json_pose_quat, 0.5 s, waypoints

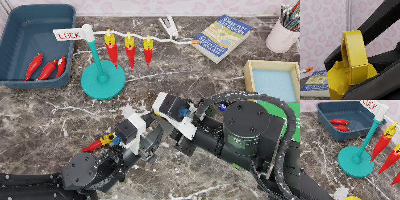R 197 -17 284, 56 76 -33, 83 -49 28, 26. L 201 -22 244, 68 -70 22, -72 -70 2, 23. Camera -2 3 716, 46 1 -89, 1 -100 0
{"right": {"position": [0.197, -0.017, 0.284], "rotation": [0.181, -0.663, -0.472, -0.552], "gripper": 0.026}, "left": {"position": [0.201, -0.022, 0.244], "rotation": [0.311, 0.579, -0.234, 0.717], "gripper": 0.023}}

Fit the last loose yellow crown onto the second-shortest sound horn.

{"right": {"position": [0.197, -0.012, 0.298], "rotation": [0.200, -0.658, -0.449, -0.570], "gripper": 0.000}, "left": {"position": [0.208, -0.015, 0.249], "rotation": [0.290, 0.580, -0.216, 0.730], "gripper": 0.000}}
